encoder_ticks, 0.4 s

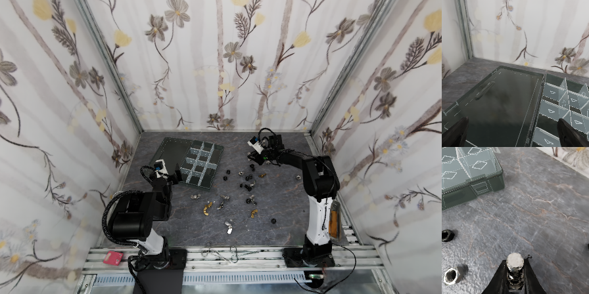R joints 10 124 81 -6 -33 -28, 502 -115 63, 43 64 -64, 79 -60 -7, 15. L joints 1 91 14 68 -6 -8, 377 323 132, 98 10 -16, 12 -98 12, 93. Camera -125 80 907, 63 -2 -77, -1 -100 2
2167,3455,2968,1975,1669,1734,15,2064,3088,2209,2821,1974,1954,93

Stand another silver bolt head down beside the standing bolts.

2176,3499,2897,2447,1770,1966,0,2064,3088,2209,2821,1974,1954,93
